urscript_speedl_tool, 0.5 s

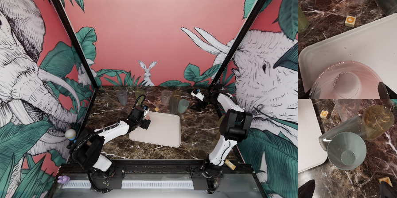R 351 733 559, -59 74 33, 52 2 86, 90. L -24 790 448, 35 75 56, 85 0 -53, 82. Camera 882, 1 77 63, 100 -1 0

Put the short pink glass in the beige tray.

speedl(in_tool([-0.001, 0.000, 0.000, 0.00, 0.00, 0.00]), a=5) # right
rq_move(0) # right
speedl(in_tool([-0.001, 0.001, 0.001, 0.00, 0.00, 0.00]), a=5) # left
rq_move(40) # left
